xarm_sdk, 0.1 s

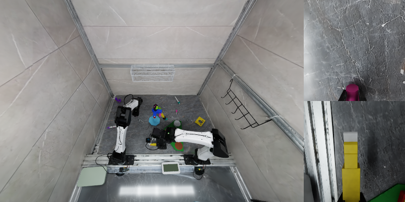R 90 8 123, 1 22 -97, 100 -2 1, 17. L 424 245 18, -1 25 -97, 100 0 -1, 13. Camera -122 65 910, 65 -1 -76, -1 -100 0
right.set_servo_cartesian([89.7, 7.6, 122.7, 179.7, -12.9, 89.1])
right.set_gripper_position(150)
left.set_servo_cartesian([423.9, 245.4, 18.0, -179.3, -14.4, 89.6])
left.set_gripper_position(116)

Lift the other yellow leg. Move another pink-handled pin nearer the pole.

right.set_servo_cartesian([90.2, 8.1, 121.8, 179.7, -13.0, 89.2])
right.set_gripper_position(0)
left.set_servo_cartesian([422.9, 244.4, 24.9, -179.4, -14.4, 89.6])
left.set_gripper_position(462)
